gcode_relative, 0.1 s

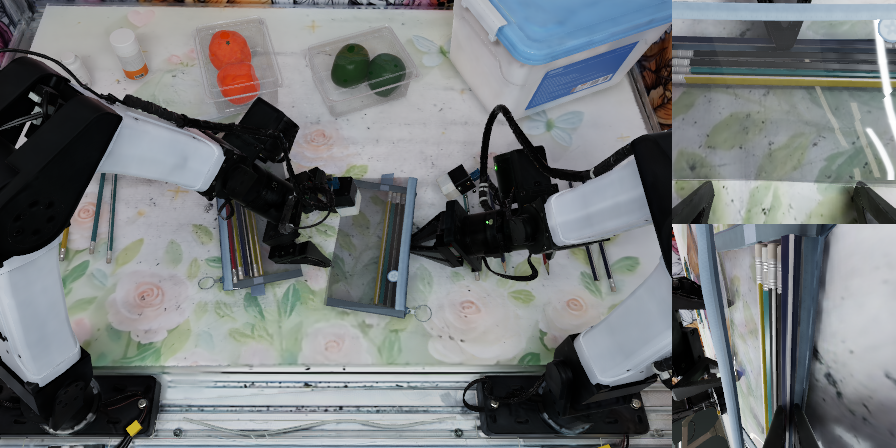R 228 -133 15, 14 81 -57, -8 -57 -82, 6. L 245 -9 14, -11 -68 -72, -99 16 0, 90. Camera -119 -8 704, 48 -2 -88, 0 -100 2

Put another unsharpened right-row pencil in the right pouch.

T1 G91 G1 X1.1 Y3.7 Z-0.3 A0.0 B0.2 C-0.2 S0.0
T2 G91 G1 X0.0 Y0.0 Z0.0 A0.0 B0.0 C0.0 S90.1
